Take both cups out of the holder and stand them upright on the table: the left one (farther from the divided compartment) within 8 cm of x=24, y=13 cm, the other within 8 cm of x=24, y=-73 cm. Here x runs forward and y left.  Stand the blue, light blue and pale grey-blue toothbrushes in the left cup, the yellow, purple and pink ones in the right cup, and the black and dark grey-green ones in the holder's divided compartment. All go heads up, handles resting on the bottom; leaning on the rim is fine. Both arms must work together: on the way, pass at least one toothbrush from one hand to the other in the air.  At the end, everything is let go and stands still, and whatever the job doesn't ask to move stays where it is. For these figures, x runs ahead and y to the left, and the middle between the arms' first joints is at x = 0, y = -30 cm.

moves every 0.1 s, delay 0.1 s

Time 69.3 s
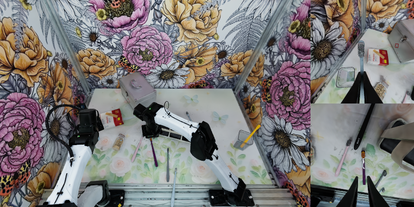C550 R495703355497600501598503518022 L418670362463559572589501545006

R507501493498499495500 L498488505506500501494
R505501498499500497500 L499491503504500501494
R503500500 L500494501
R502500502 L500498500
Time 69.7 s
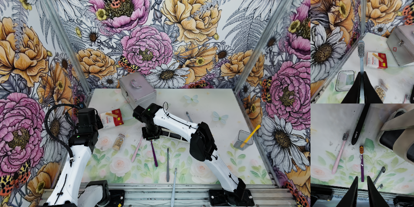C550 R497703352501600498598500519022 L418667364463555575589500545006

R501499503
R500500503
R500500502
hold
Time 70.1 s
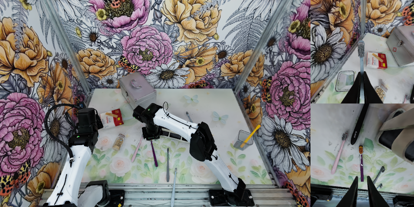C550 R497703352501600498598499519022 L418667364463555575589500545006

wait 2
R499504501 L495498499502500500494
R498507501 L490498498503499501494
R497516501500499500500 L478496497508499501494
R497526501500498500500 L469498496511500501494
R497534501 L463501496513501501494
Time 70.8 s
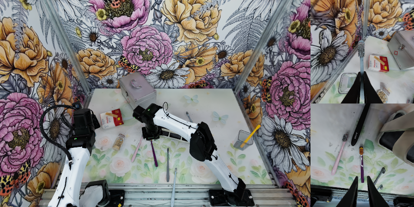C550 R497705353501600499598499520022 L412665363459550576588498548006

R496537502500497500500 L464499499515504502494
R494529503 L477497504514507502494
R494525503501498502500 L484500505513508502494
R495524502 L487503506513508502494
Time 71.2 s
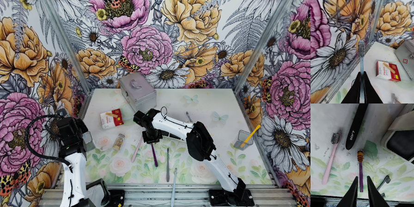C550 R497715353503600497598498521022 L398666360455540580585493552006

R496522501 L491516503510506502494
R497521501 L496525502507506501494
R497514501 L503532502504506501494
R497509500 L502532501504505501494
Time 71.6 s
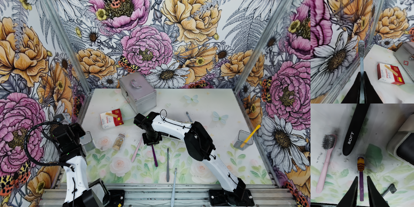C550 R497720353502600498598498522022 L394672359457534584587489549006

R498505499 L502532500503504501494
R499505499 L501529500503503502494
R500505498 L500521500503502502494
R500505498 L500516501504502502494
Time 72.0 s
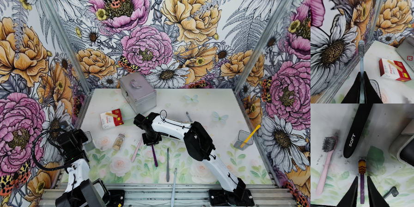C550 R496721354501600499598499522022 L394683358459535584587489547006

R500504498 L500512501504502502494
R499502499 L501512500503502501494
R500501498 L502511500502502501494
R500501498 L502508500
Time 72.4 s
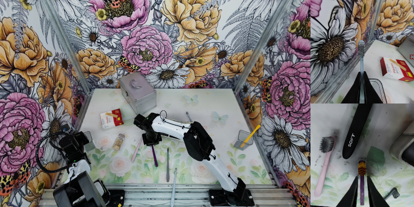C550 R496722353501600499598499522022 L394687358458532585587489547006

L502510500
L503512499
L503515498
L503514498
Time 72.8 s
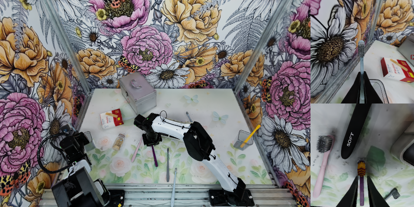C550 R496722353501600498598499522022 L393689358458531585588489547006

L503510499
L503506499
L503505499500502500516
L504507498500502499516
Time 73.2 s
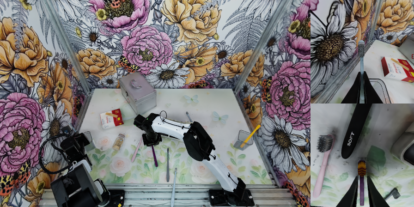C550 R496722353501600498597499522022 L393690358458530586588489547007

L504508498499502499513
L504508498
L502505499
L501502500
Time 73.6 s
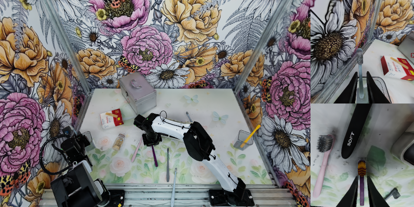C550 R496722353501600498597499522022 L394692358459530586588489546020

L501502500
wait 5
R500501500
R500502500
L501498496
L502496493
R500502500500500500478 L507491486
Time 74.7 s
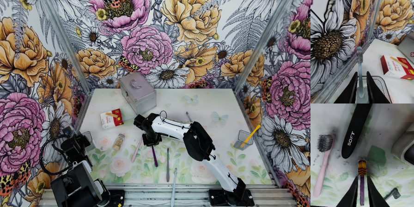C550 R496722353501600498597499522022 L394692357460531586588489545020

R500502500500500500478 L510488480
R500502500500500500492 L519491474495501498500
R500502500500500500492 L528498471491503496500
R500501500500500500492 L538512473484504494500
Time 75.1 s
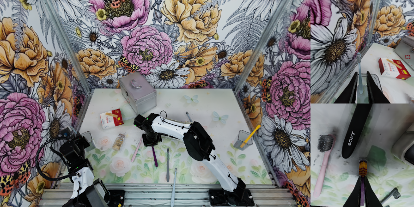C550 R496722353501600498597499522008 L397683352458524587589491545020

R499499500 L543523477479505492500
R499498500 L541527481477505492500
R498495500 L537524479477502494500
R496492500 L536519477478500496500
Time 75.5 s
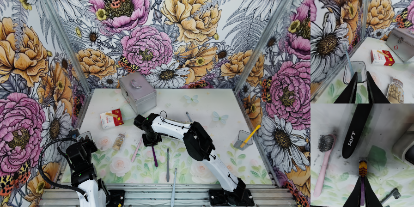C550 R496722353501600498597499522008 L412684347468535588593493537020

R495489500 L537516476479500497500
R497490500 L518511479484496498500
R501487499 L514510477485494499500
R503484498501501498492 L517508477485493500500
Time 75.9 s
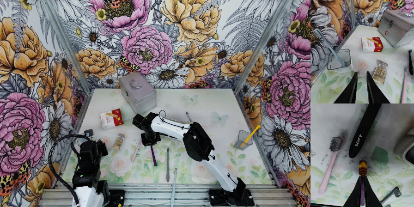C550 R494721353500600499597500523008 L426688343477551583596497529020

R503479498 L531504479484498500500
R503480499 L514502483488494500500
R508472499504502499492 L508503481489491501500
R514465498505503499492 L511503480489491501500
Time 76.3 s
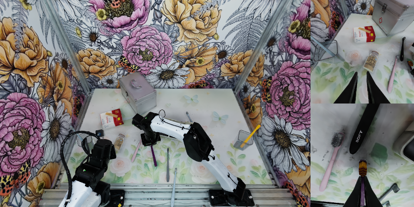C550 R495719352502600498597499524008 L438691339483563576597500522020

R519456497507504499492 L527501481487496501500
R515457499507504500492 L513499486491493501500
R519454499509504499492 L510499486491492501500
R526455498509505498492 L514499484491493501500
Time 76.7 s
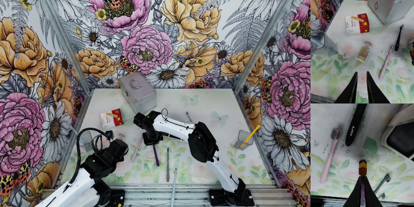C550 R498713351502600501598497522008 L448693335485573567598503519020

R534454495509506496492 L527498483489498501500
R525460498508505498492 L516498488492497502500
R528461501509506498492 L514498487492496501500
R534464501509507496492 L519498486490497500500
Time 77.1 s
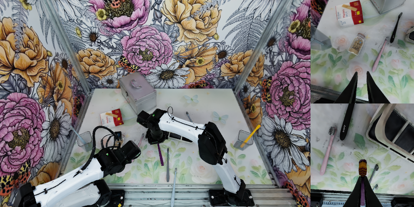C550 R505704349505600506598494519008 L457695332486580558599506516020

R543463500509508494492 L532498484487500500500
R532467502508507496492 L521500487489499501500
R535467504509508497492 L520501485489500500500
R542470505509509496492 L522500483488501500500
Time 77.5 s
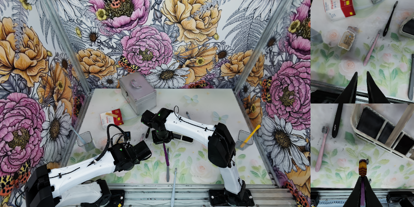C550 R512697347509599511598490515008 L468696329488586550599506513020

R551468505509511494492 L533501482485503500500
R539470507509509496492 L522500485489501501500
R539470508510509497492 L521500484488501501500
R544474507511509497492 L523500483487502501500
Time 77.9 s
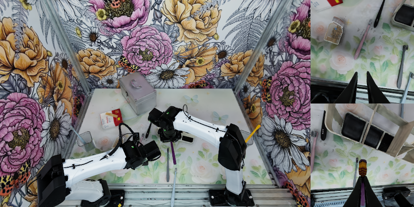C550 R522692348513598515599485508008 L478697326492591541600506508020

R552473507512510496492 L533501482485504502500
R538474508511508498492 L521500485488502502500
R536473511513507500492 L520501483487502502500
R540476511514507500492 L522501482486503503500
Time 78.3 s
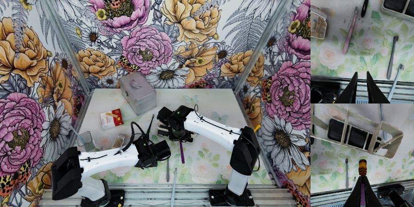C550 R534687348517596521598482501008 L489699323495595530600504503020

R549476511516508501492 L532502480484505503500
R537476512515506501492 L521500483488503503500
R534476514516505502492 L519500482487503503500
R537478514516505501492 L520500481486504504500
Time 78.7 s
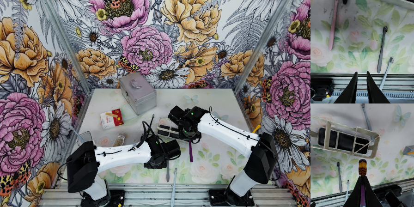C550 R546684349518594528598483494008 L501700319498598519600503498020

R546479514517507501492 L530501480484505504500
R535478513515505501492 L518501483487504504500
R534476514516505501492 L517501482487505504500
R536478514516505501492 L518500480486505505500
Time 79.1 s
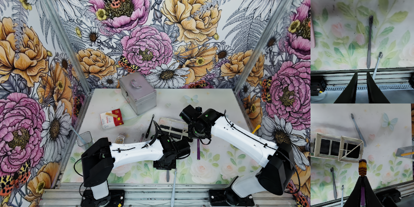C550 R556681350519591536598485487008 L512702316500600507600500494020

R547478513517506500492 L529501479484507504500
R535478511515505500492 L517501482487505505500
R533477512516504500492 L512500481487505505500
R536478513517505499492 L512499481487505506500
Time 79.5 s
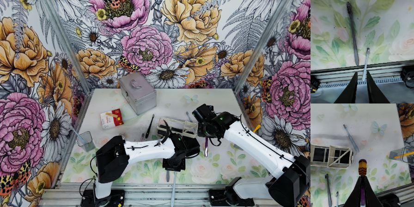C550 R567678352519587545597488481008 L523703313502600496599497488020

R546478513519507498492 L520500480485506506500
R535477511516506498492 L511501483488505506500
R533476512517505498492 L496500485491503507500
R536477513518506498492 L486497488494501508500
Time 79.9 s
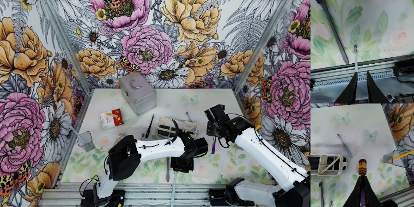C550 R578675354522582553596490475008 L532704310503599486599495484020

R546476512520508497492 L486496490496501507500
R534476511517506498492 L487496492497501507500
R533474512518505497492 L488496493498501506500
R534475513518505497492 L489496494498500506500
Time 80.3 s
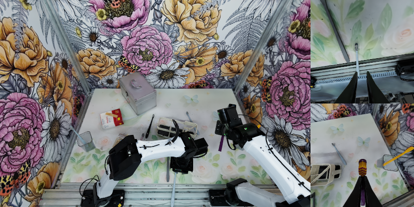C550 R589672355527575560594492468008 L530704309501599484599496483020

R539476511518506498492 L491498495498500505500
R531474510517504499492 L493499497499500504500
R523475511516502499492 L496501498
R518477510515502499492 L498502499
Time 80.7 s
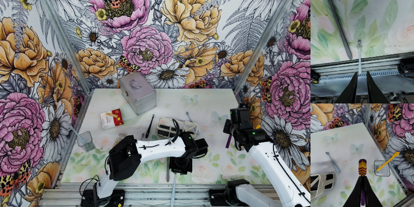C550 R600670357533568565592493461008 L528703308497598483598500483020

R517479509514502499492
R515479508513502499492
R513479507513501500492
R511480507512501500492
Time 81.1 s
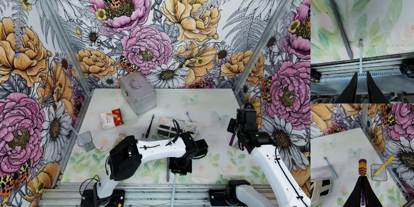C550 R605669358535564568591494459008 L528704308496598482598501482020

R510480506512501500492
R510480506511501499492
R511480505511502499492
R509481504510502499492
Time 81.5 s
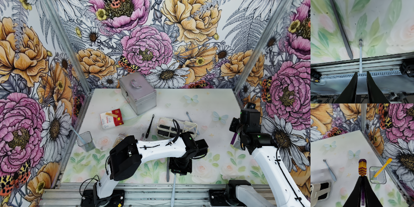C550 R608668359536561570591496458008 L528703308496598482598501482020

R506482504510501500492
R504482503509501500492
R503483503509501500492
R503483502508501500492
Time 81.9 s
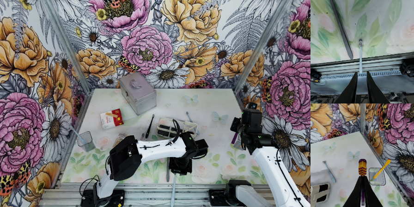C550 R609667359536560571590496457008 L528703308496598482598501482020

R503483502508501500492
R503485502507501500492
R502490502505501500492
R501494502
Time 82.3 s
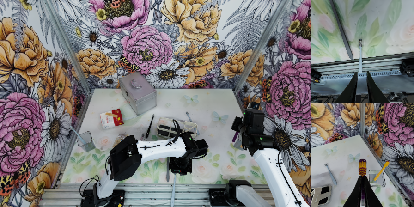C550 R610664360537556574590499457008 L528703308496598482598501482020

R501498501
hold
hold
hold
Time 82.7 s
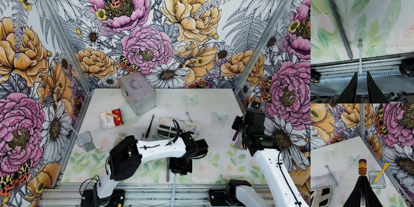C550 R610663360537555575590499456008 L528704308496598482598501483020

hold
R504499501501500498492 L499503500
R508498503502500497492 L498507500
R519496507506499493492 L497516499500501500500
R528496510508498490492 L494525497500502501500
R534496513511497487492 L492534496
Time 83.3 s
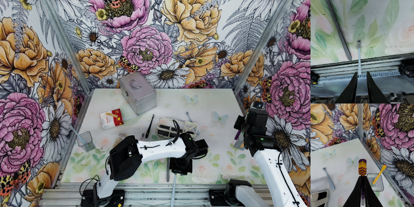C550 R614663361540551576589498454008 L528705308497598483598500483020

R535492517513495485492 L494538496500503500500
R526496517513494486492 L497536497
R518501516511494487492 L499533498
R505512513508494491492 L501526498
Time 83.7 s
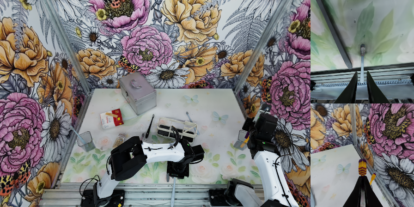C550 R627665362547539579588492452008 L526716306495598482598502482020

R499518509506495494492 L500521498
R495524505505496496492 L499514498
R495528503504497497492 L497509499
R494528503503498498492 L496506499
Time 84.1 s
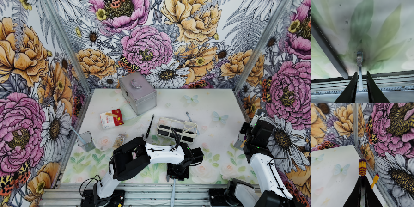C550 R627674364545534582589490455008 L527721306497599483598500481020

R495524504503498498492 L494505498
R496516505504499498492 L493505498
R495512505504499498492 L493505497499502502500
R495510504504499498492 L494504498
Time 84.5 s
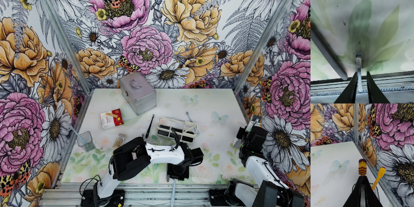C550 R627683363545534583589489456008 L527721306497599483598499481020

R496509503503499498492 L497502499
R498508502 L498501499
R498505502
R498506502
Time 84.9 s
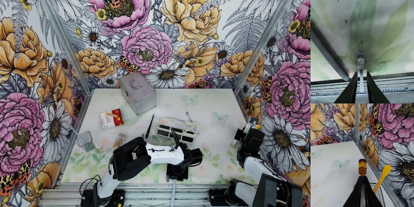C550 R626687364544532584590490457008 L526722306496598483598500480020

R497508501
R497511501
R497510500
R498506500
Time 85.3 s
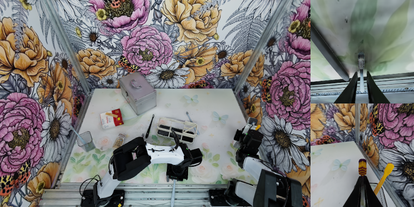C550 R626689364544531584590490457008 L526722306496598483598500480020

R498503500
R498503500500501500514
R498504500499501500514
R498505500499501500512
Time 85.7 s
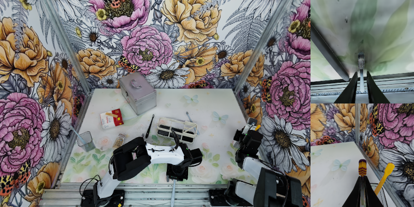C550 R626688364544530584590490457015 L526722306496598483598500480020

R499505499
R500504499
R500502499
hold
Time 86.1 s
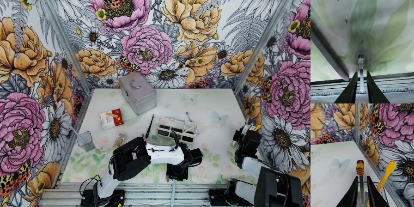C550 R625690364545531584589489456021 L526722306496598483598500480020

hold
hold
hold
R498498497 L500500500500500500479
R497496494 L499501500500500500479
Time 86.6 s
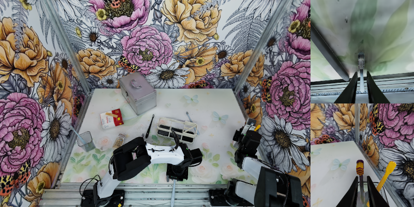C550 R625690364545531584589489456021 L526722306497598483598500480014

R492490486500499500508 L498500500500500501493
R489487480499500500508 L498500500500500501495
R484491479494498502500 L498497501500500501495
R481500481489497503500 L498493501500500501495
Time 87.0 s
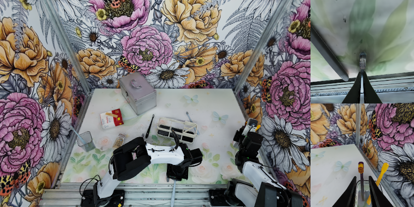C550 R623683361545525586589490457029 L527722306497598482598500480005

R478513491481495505500 L495485504501499501495
R476515501478493506500 L491476506502498501495
R477515507476492507500 L482468513506497501495
R478517509476492506500 L476461518510496499495
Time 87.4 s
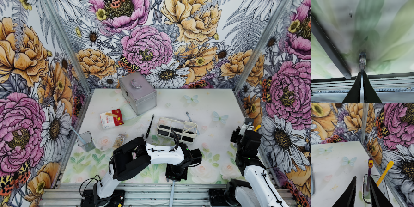C550 R615682360537536586593488465029 L524721305494598482598502480005

R482516505480494505500 L477463520511495499495
R482515504482493505500 L472467525513494499495
R483509505484493505500 L469472527514493500495
R481506509484492505500 L462473528515492501495
